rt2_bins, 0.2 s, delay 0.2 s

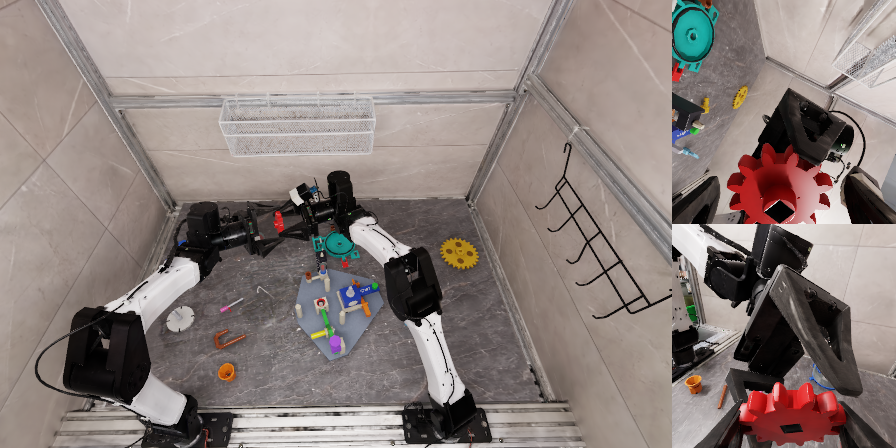R 429 92 257, -31 95 -2, 95 31 7, 65. L 424 101 260, 47 -86 -21, 45 3 89, 86. Camera -104 -50 896, 64 0 -77, -2 -100 -1

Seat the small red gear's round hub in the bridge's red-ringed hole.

0 128 128 128 128 128 128 104 118 141 126 147 102 120 17
